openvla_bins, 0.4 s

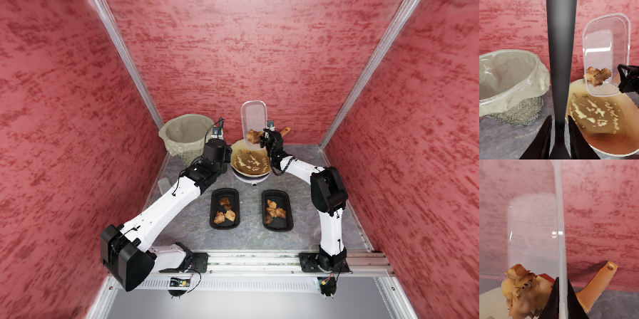R 157 -165 838, -2 -73 68, 99 -9 -6, 2. L -83 -59 653, 3 -51 86, 100 4 -1, 18. Camera 798, 1 -63 -77

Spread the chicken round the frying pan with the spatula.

128 128 129 128 128 128 0 128 128 129 128 128 129 0
